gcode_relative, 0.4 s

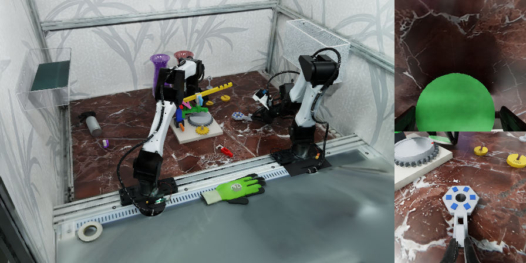R 274 -242 33, 60 62 -50, 71 -70 -2, 9. L 437 0 29, 16 -4 -99, 6 -100 5, 93. Camera -805 397 861, 76 -26 -60, -32 -95 0

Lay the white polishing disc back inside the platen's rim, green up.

T1 G91 G1 X0.0 Y0.0 Z0.0 A0.0 B0.0 C0.0 S0.0
T2 G91 G1 X-0.5 Y0.7 Z-0.1 A0.0 B0.0 C0.0 S93.7
